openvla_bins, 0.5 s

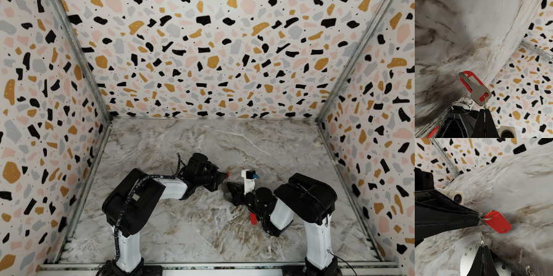R 94 196 928, -66 -42 62, 71 -7 70, 2. L 73 155 920, 76 1 65, 18 -96 -19, 2. Camera 875, 2 -64 -77

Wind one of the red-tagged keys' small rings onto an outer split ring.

127 128 128 127 127 126 0 127 127 128 129 128 128 0
